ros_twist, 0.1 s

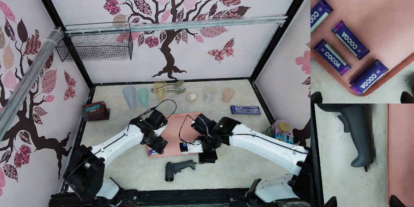R 158 -79 127, -6 23 -97, 100 5 -5, 60. L 235 128 96, 19 -14 -97, -59 -80 0, 90. Camera -120 76 886, 60 5 -79, 2 -100 -5

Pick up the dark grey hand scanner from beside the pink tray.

right_twist: {linear: {x: -0.026, y: 0.068, z: -0.014}, angular: {x: 0.08, y: -0.06, z: 0.38}}
right_gripper: {position: 0.060}
left_twist: {linear: {x: 0.000, y: 0.000, z: 0.000}, angular: {x: 0.00, y: 0.00, z: 0.00}}
left_gripper: {position: 0.090}
